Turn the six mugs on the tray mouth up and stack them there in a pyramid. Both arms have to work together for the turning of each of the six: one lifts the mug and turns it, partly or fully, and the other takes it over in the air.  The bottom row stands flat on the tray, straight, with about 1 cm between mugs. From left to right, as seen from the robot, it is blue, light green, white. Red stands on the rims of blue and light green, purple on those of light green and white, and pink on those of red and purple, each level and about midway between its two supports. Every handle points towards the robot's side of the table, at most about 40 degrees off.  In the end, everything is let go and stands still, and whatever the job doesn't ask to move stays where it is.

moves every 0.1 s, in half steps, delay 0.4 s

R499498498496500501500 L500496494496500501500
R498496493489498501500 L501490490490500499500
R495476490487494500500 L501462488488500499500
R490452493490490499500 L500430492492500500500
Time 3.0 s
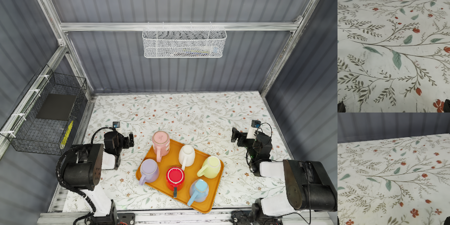C551 R598695378499530595600508499097 L440712381499547588600499502097

R480432484490480497500 L502394499494502498500
R473434469485470494500 L503382497492502498500
R468440447481464492500 L514388475485508494500
R461446434479462492500 L524398455480516490500
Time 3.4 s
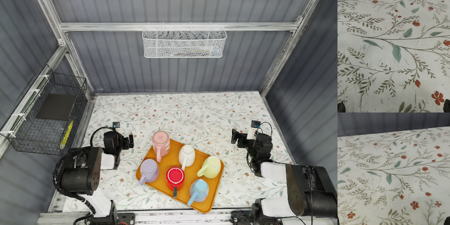C551 R598695376498535594600508499097 L440711379499552585600498502097

R456460429478464491500 L532428434477520487500
R456470431477466493500 L532448426477518487500
R461474434479468494500 L533460422476518489500
R463474433481470494500 L534460420480518490500
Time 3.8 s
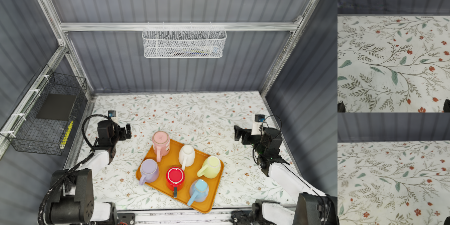C551 R595681372488536593599506510097 L441689380501549587600498500097

R464466431485472494500 L536450421484516489500
R460460430487472494500 L536448419486516490500
R471472450491478495500 L529464442490512493500
R469472447491478495500 L529468442490512493500
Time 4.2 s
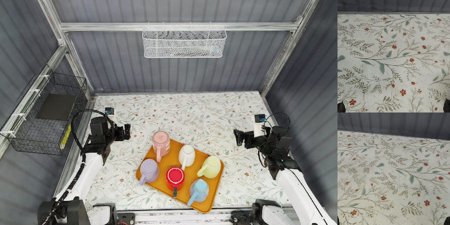C551 R590674363476543587597504525097 L445678370510556582599492493097

R467472442489476495500 L535468435488514490500
R461456433491474495500 L539454424491516489500
R469460449497478497500 L529454442496512491500
R466466444495478496500 L532456441494510492500
